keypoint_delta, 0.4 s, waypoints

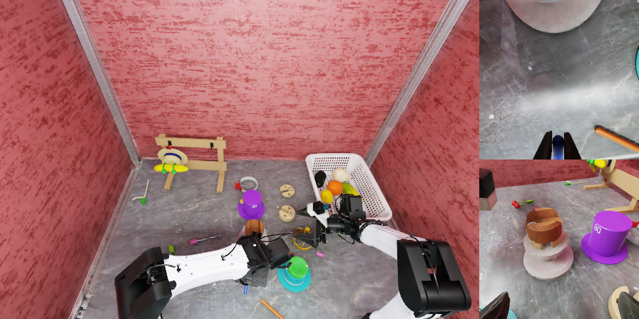R 219 756 418, -93 31 21, 22 0 98, 87. L 41 800 265, 0 98 21, 98 5 -21, 8. Camera 888, 1 72 69, 100 -2 0

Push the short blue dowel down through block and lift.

R500499500499500496501501504 L505464501504458595519459589
